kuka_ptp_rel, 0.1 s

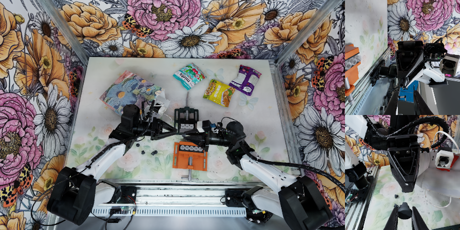R joints 30 83 32 41 -56 2, 239 -9 195, 7 99 -12, 98 -10 -18, 18. L joints -18 84 39 21 72 -73, 253 48 202, -3 -99 -13, 9 -14 99, 19. Camera 58 51 912, 35 0 -94, 4 -100 1

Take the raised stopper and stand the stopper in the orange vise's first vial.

R: PTP_REL {A1 1.31, A2 -0.76, A3 2.19, A4 -7.23, A5 3.40, A6 -1.79}
R: GRIP(13.0)
L: PTP_REL {A1 0.10, A2 -0.38, A3 1.81, A4 -12.35, A5 -3.46, A6 8.81}
L: GRIP(20.2)
